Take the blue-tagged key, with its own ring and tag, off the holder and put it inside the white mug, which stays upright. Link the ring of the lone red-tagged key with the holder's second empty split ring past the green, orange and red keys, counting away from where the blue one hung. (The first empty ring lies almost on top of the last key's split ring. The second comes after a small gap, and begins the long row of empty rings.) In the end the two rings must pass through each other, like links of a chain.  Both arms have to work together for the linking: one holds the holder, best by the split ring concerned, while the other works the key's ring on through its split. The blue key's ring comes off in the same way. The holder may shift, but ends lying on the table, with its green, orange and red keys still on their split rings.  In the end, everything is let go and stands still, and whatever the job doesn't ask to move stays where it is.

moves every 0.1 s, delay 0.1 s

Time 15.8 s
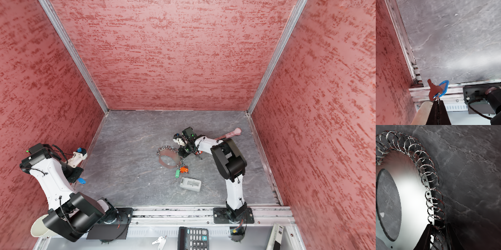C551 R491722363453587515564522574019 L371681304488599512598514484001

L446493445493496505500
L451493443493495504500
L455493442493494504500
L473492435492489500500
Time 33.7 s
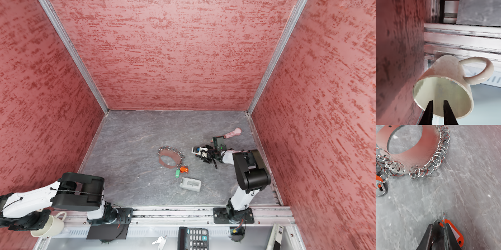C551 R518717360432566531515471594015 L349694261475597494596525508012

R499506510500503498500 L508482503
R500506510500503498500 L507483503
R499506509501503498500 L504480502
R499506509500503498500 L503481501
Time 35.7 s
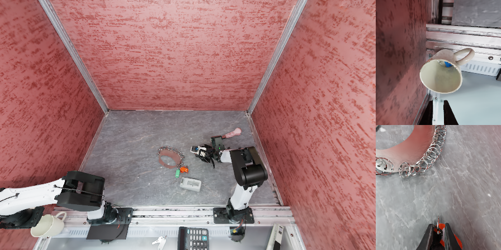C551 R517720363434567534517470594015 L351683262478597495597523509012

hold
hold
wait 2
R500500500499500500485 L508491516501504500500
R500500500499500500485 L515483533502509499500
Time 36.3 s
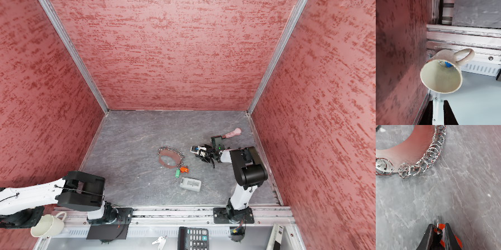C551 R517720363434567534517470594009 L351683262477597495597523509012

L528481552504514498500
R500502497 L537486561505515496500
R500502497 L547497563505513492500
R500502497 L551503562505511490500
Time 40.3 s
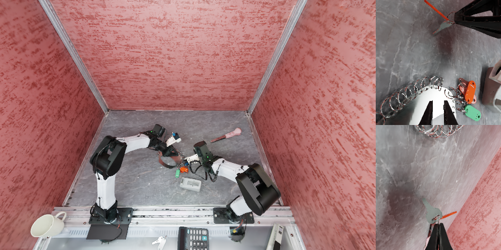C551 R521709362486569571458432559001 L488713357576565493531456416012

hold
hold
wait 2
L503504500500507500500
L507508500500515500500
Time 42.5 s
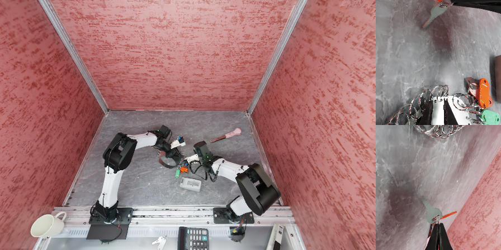C551 R521709362487570570457432559001 L493721357574565481513458410012

L503502494
L502502496
L500503497
L499502499
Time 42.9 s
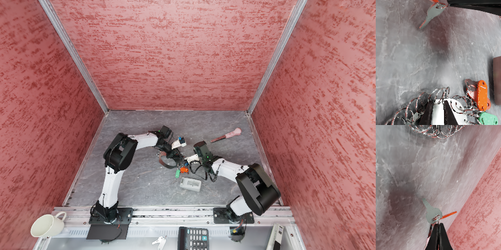C551 R521709362487570570458432559001 L494721356574564479513457411012

L499502499
L499502499
L499502499
L499502499
L499502499
L499502499
L499502499
L499502499
L499502499
L499502499
L499502500
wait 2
L497499501
L495498502
L497496501499506502500
L499495501498511504500
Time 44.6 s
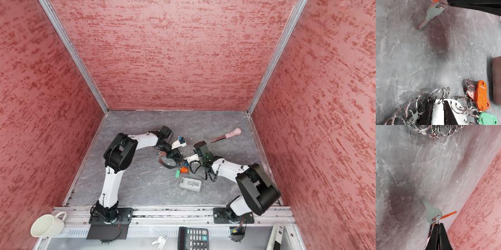C551 R521709362486570570458432560001 L494721355573564478513456411012

L501493500498516505500
L501492497498518505500
L500491494498520505500
L499489493498521505500
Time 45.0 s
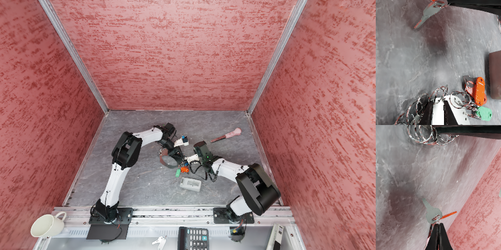C551 R521709362486570570458432560001 L495721357566567466503452412012

L497490492499516503500
L495492491500510502500
L493492492500505501500
L496492497502503499500
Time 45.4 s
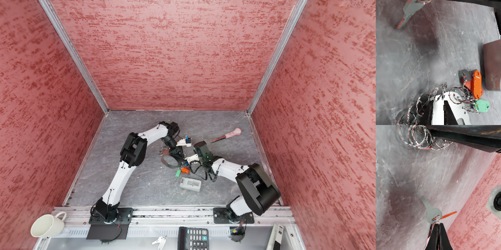C551 R521709362486570570458432560001 L496721355558568455493449414012

L498492501503502498500
L499492502503501498500
L499492502503501498500
L499491502503501498500
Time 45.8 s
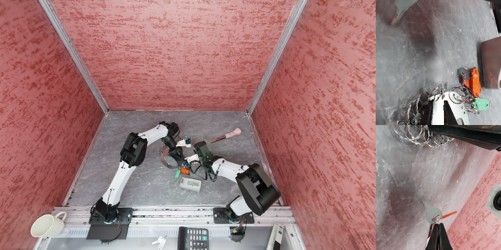C551 R521709362486570570458432560001 L496721354557568454493449414012

L499492502502501498500
L499492502
L499492502
L499492503
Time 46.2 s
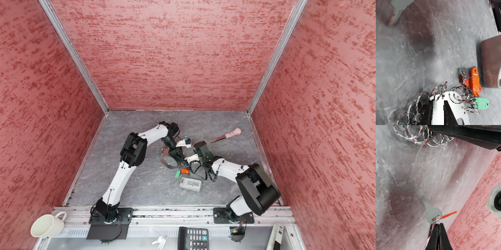C551 R521709362486570570458432560001 L495721354557568454491449414012

L500493503
L501493502
L501493502
L501493502
L501493502
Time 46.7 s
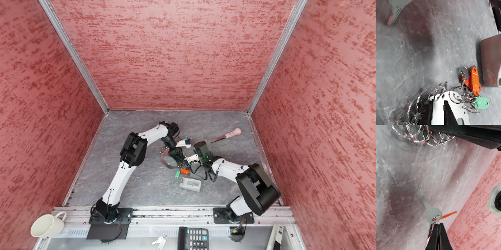C551 R521709362486570570458432560001 L495721354556568454491450414012

L502494501
L502497501
hold
hold
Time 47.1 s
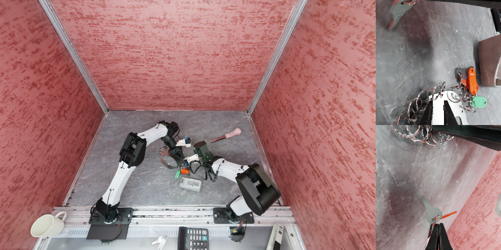C551 R521709362486570570458432560001 L495719354557569455491451414012

hold
L501499500
L502497499
L502496497
L503494497
L503496497
L504499496
L503501496
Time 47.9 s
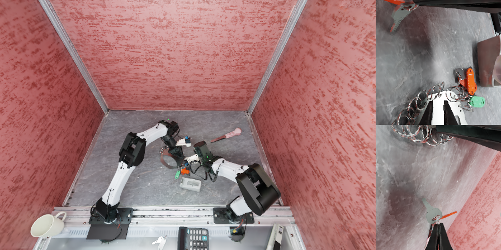C551 R521709362486570570458432560001 L496718354557569455491451413012

L503502496
L504501497
L503501497
L503501497
L503500497
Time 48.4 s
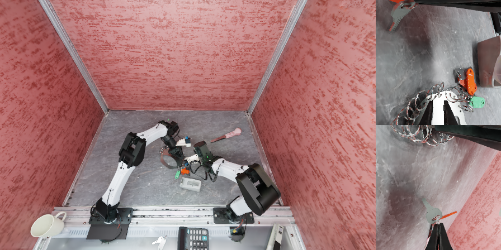C551 R521709362486570570458432560001 L495718354557569455491451413012

L503500498
L503499499
hold
hold
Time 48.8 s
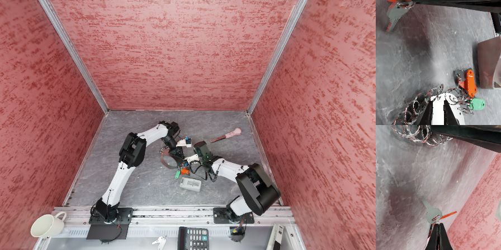C551 R521709362486570570458432560001 L496718353557569455491451413012

hold
hold
L500499498
L500499496
L501500495
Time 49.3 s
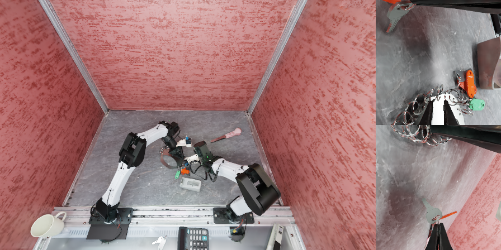C551 R521709362486570570458432560001 L496718353557568455491450414012

L503502496
L505504497
L506506498
L505507498
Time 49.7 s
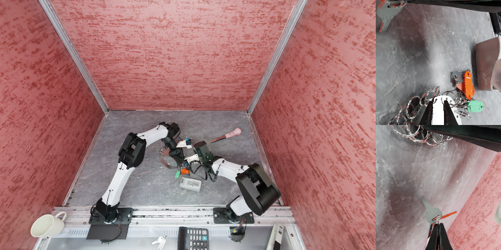C551 R521709362486570570458432560001 L497719352557568455491450414012

L505507498
L503506498
L502504500
L502502500
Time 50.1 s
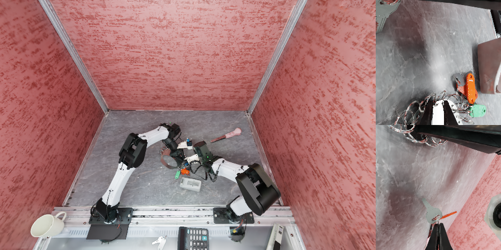C551 R521709362486570570458432560001 L498720351557568455491450414012

L501502501
L501502501
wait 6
L501502501
L502502502
L503503501
L504505500
L503506499
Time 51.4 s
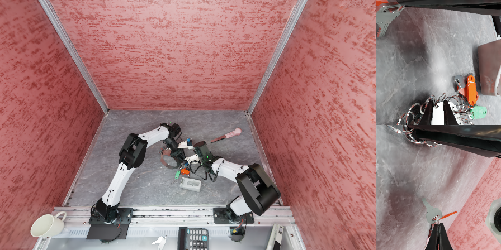C551 R521709362486570570458432560001 L499720351558568456491452413012

L502506499
L501506499
L500506499
L500506500
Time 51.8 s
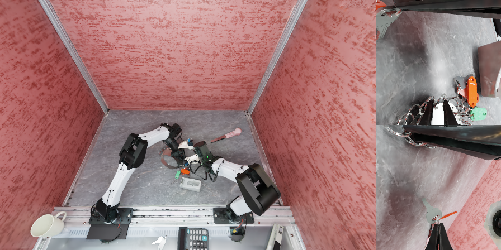C551 R521709362486570570458432560001 L500720351558568456491452413012

L500506500
L500506500
L499506499
L498506498
L498506498
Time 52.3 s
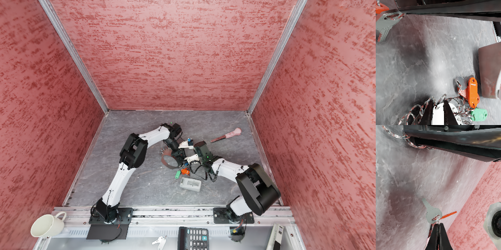C551 R521709362486570570458432560001 L500720351558568455490451413012

L498505499
L497503500
L497503500
L497502500
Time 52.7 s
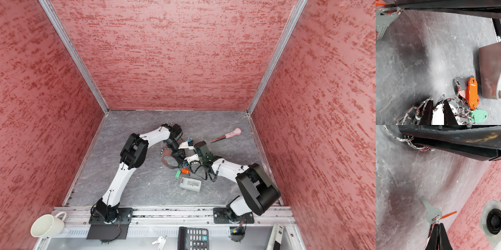C551 R521709362486570570458432560001 L500721351558568455490450414012

L498502500
L497502500
L498502500
L498502500
L498502500
L498502500
L498502500
L498501500
L498501500
L498501500
hold
L499501500501500501495
L499501500501500501495
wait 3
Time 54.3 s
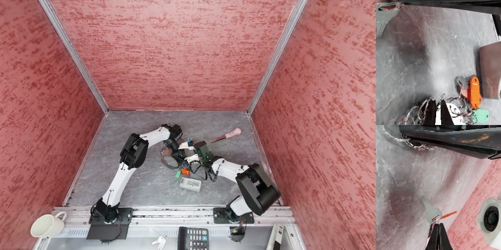C551 R521709362486570570458432560001 L500721351558568455490451414006

hold
hold
L499500501
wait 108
L500499501500500500496
L499499501
hold
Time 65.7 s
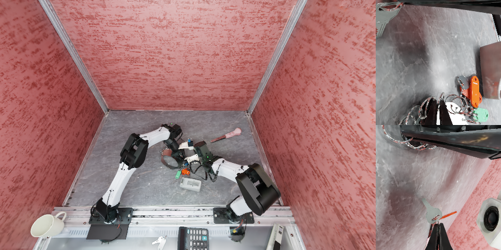C551 R521709362486570570458432560001 L500721351558568455491451414003

hold
hold
hold
hold
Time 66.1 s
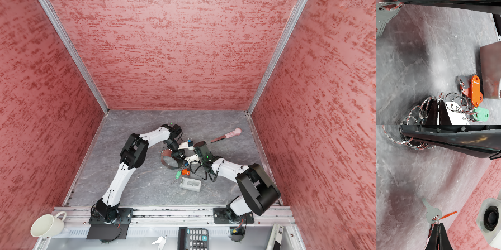C551 R521709362486570570458432560001 L500721351558568455491451413002

hold
R501496496501502501500 L499494500
R501492491501504502500 L498490501
R502483482501508504500 L497484501497498497499
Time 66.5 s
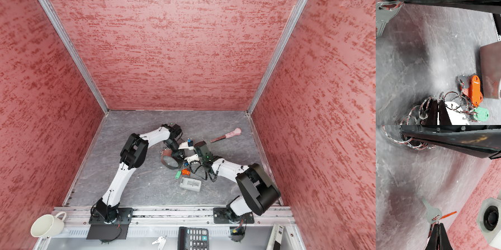C551 R521709362487570570458432560001 L500721351558568455491451414002

R504477474501512505500 L497478501494495494499
R501477473500513505500 L497471501492492490499
R500483476498514504500 L497465501489490487499
R493491485497512501500 L500459502488489484499
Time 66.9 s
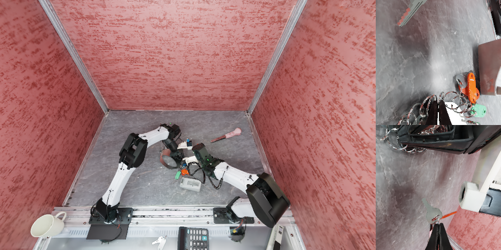C551 R519702355487567573467428561001 L497721350558567454494447415002

R484490494499510501500 L505454503488488481499
R477490501501508500500 L507450502489488479499
R477494503501506500500 L509445503489488478499
R483496504501505499500 L511449505492491480499
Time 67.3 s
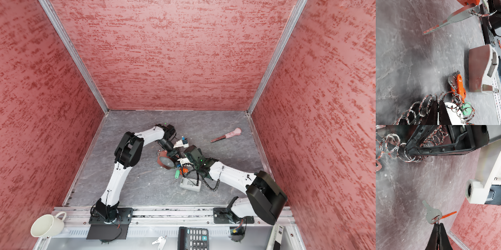C551 R511700352490569571471429564001 L494717349567558454501438422002

R489495504501505499500 L513455506495494482499
R495494503502504499500 L513462504497496483499
R499494502502504499500 L512464503498497485499
R501495502502503499500 L511465503499498485499
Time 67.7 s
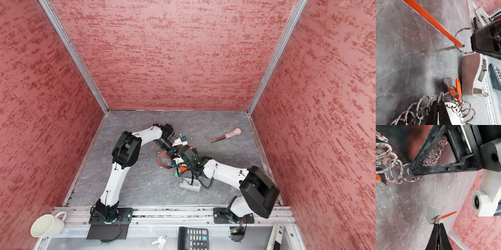C551 R508700352491569571472429565001 L494714350571555455502435424002

R501495502501503499500 L511464503499498485499
R501495502 L510467502499498486499
R500495502 L508473502499499488499
R500496502 L506483500498499491499
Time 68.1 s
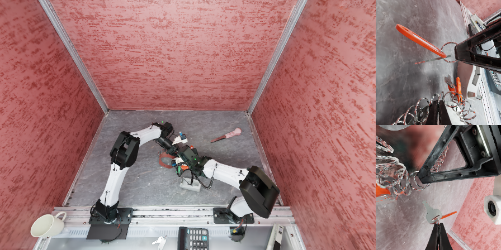C551 R508700353492569572473429565001 L496708351575551457498437423002

R500498501 L504493498497500494499
L503497498497500497499
L501499499
hold
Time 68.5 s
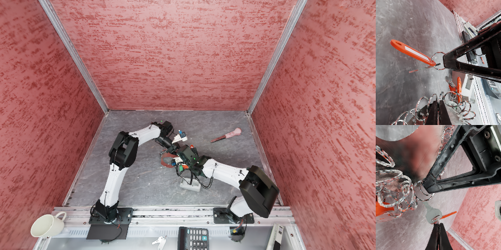C551 R508699353494569572473429565001 L497705351578545457495436424002

L500503499
L500503500
L499503500
L500503500
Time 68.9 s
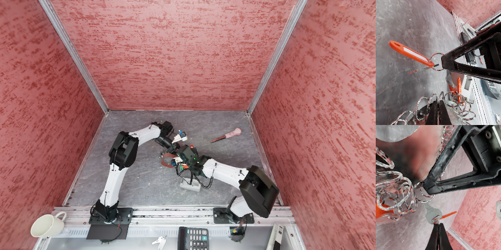C551 R508699353494569572473429565001 L497705351578544457495435424002

L500503500
L500503501
L500503501
L500503501
L500503501
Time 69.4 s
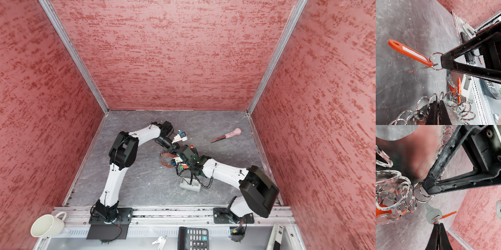C551 R508699353494569572473429565001 L497704351578544456495435424002

L500504501
L500504500
L500504500
L500503500
L500503500
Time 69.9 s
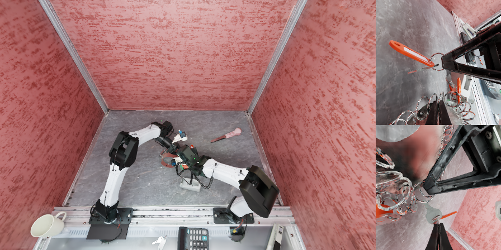C551 R508699353494569572473429565001 L497705351578544456495435424002

hold
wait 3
R499500499499499498500
R498501499497499495500
R497502497493498490500
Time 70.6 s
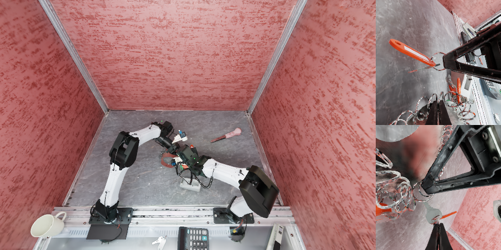C551 R508699353494569572473429565001 L497705351578544456495435425002

R499504495490498486500
R502507493488498483500
R505509490487498480500
R507511489487498481500
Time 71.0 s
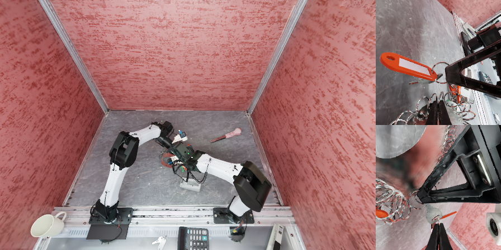C551 R504698354499574567466437569001 L497705351578544456495435424002

R508511488489498483500
R510510489492499487500
R509509490495500490500
R509508492496500493500
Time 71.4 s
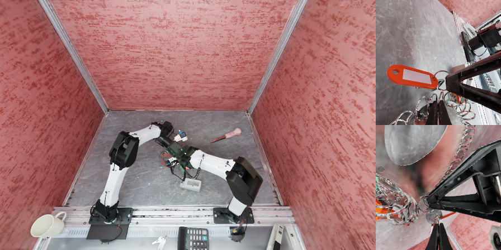C551 R503700352507579561457447573001 L497705351578545456495435424002

R508506494497500494500
R508504496498501496500
R507503497499501496500
R507503497499501496500
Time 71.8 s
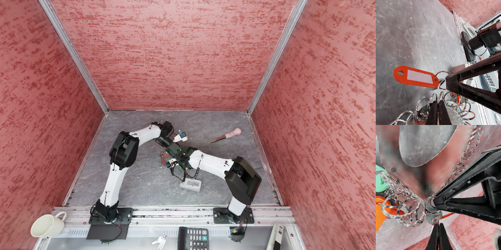C551 R503700351508580560456449574001 L497705351578545456495435424002

R507503497499501496500
R507502498499501497500
R505501498
R503501499
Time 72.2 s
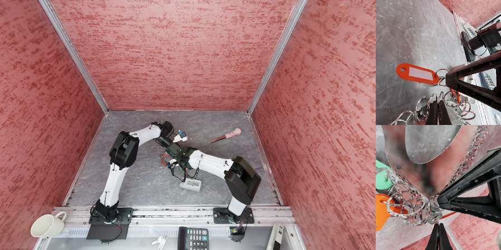C551 R504701350510580559455451574001 L497705351578545456495435424002

R502501500
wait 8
R497503499
R494505498
R492506498
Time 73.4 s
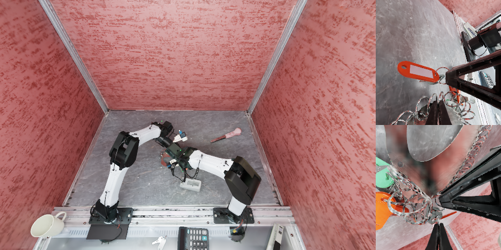C551 R504702350511580559455451575001 L497705351578545456495435424002

R490505498
R487505496
R486506495
R488505495 L500498499
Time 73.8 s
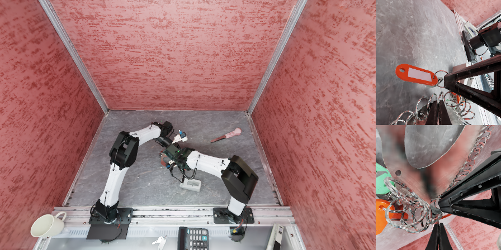C551 R503702351512579561455450574001 L497706351578546457496435424002

R489506495497499501500 L500497499
R489506495497499501500 L500497499
R488506494497498501500 L500497499
R486507493497498502500 L501497499
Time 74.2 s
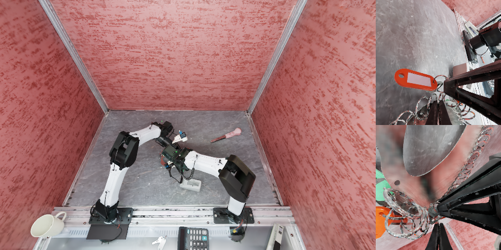C551 R502703350514578561455450574001 L497706351577546457496435424002

R484507493497498503500 L501497499
R484507493496497503500 L501496500
R485507493496497504500 L501496500
R486507493496497504500 L501496500
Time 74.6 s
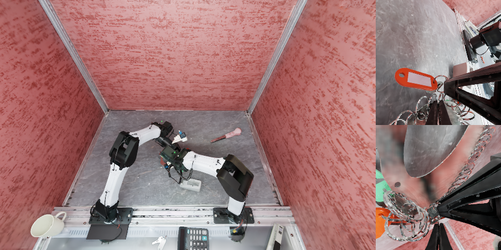C551 R501703350516577562455450574001 L496706351577546456496435424002

R486506493496497504500 L502496501
R486506493496497504500 L502496500
R486506493495497504500 L502496500
R487506494496497504500 L501496501
R488506494496497504500 L501496501
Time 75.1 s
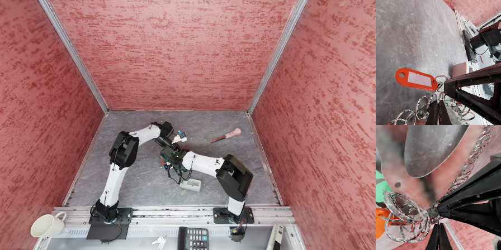C551 R501703350516577562454450574001 L496706351577546456497434425002

R490506494496497504500 L502497501
R490506495496497504500 L503497501
R490506495496497504500 L503497501
R490506495496497504500 L503497501
R490505495496497504500 L503497501
R490506495496497504500 L503497501
R490506495496497504500 L502497501
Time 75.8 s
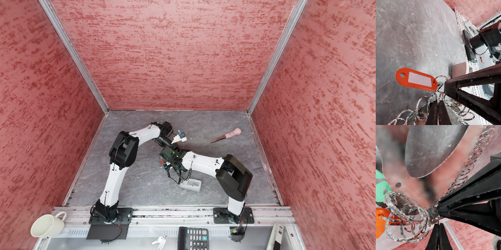C551 R500703350516577562454450573001 L496706351577546456497434425002

R490506494496497504500 L502497500
R493505495497498503500 L501498500
R493505495497498503500 L501498500
R493505495497498503500 L501498500
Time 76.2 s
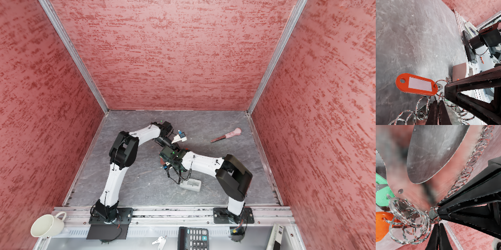C551 R500703350515577562455450574001 L496706351578546457496434425002

R494504495497498503500 L501498500
R493504495497498503500 L501498500
R493505495497498503500 L501498500
R494505495497498503500 L501498500
R494505495497498503500 L501498500
R493505495497498503500 L501498500
R493505495497498503500 L501498500
R501501497497498503514 L501498500
R508498499497498503511 L501498500
R509496498497498503507
R516492498 L498502500
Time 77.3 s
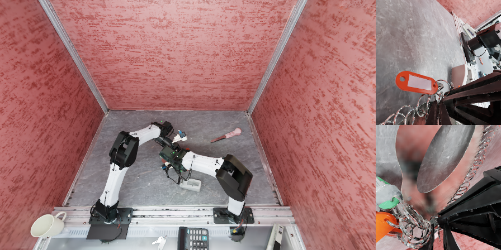C551 R497704349508580559455450574011 L498705351579543456493435424002

R518486493500501497500 L495504501500499504499
R521481490501502496500 L494505501500499504499
R531473484502502495500 L494506501501499504499
R540467480503503495500 L495506501501499505499
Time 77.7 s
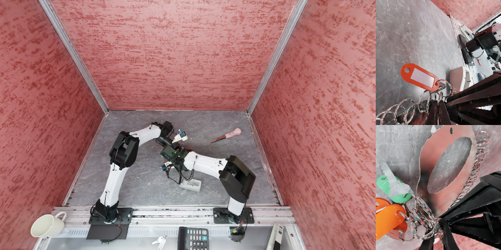C551 R497703347506582557455451574011 L498704351580541456492435424002

R542471484503504494500 L495507500501500505499
R550476488503508493500 L494511499504502507499
R556481491503511493500 L493515499507504509499
R562482491502513492500 L492518500509505511499
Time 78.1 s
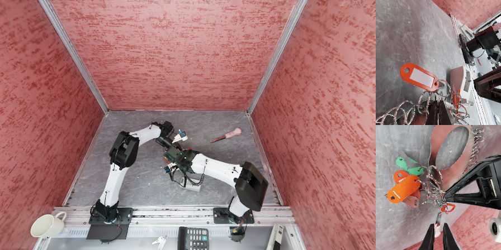C551 R503695341504582557455451575011 L498704351579543456493435424002

R566481494503516493500 L491521501511506512499
R568482498504518493500 L490525500511507513499
R565488498503517493500 L491526498510507512499
R565490500503518492500 L491528497511508513499
